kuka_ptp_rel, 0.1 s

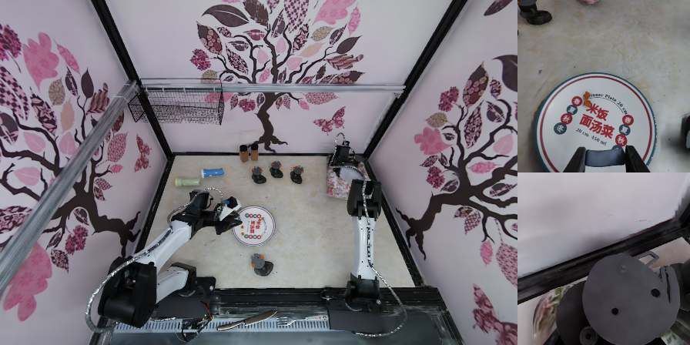R joints -1 151 120 -4 16 10, 680 -363 44, 77 -28 -57, -34 -94 1, 55. L joints -11 63 29 -17 48 38, 233 142 135, 31 -79 -53, -92 -39 6, 29. Camera -145 37 903, 63 4 -78, 7 -100 1

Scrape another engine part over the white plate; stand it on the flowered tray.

R: PTP_REL {A1 -0.03, A2 0.04, A3 -0.06, A4 0.10, A5 -0.07, A6 -0.03}
R: GRIP(14.2)
L: GRIP(0.0)
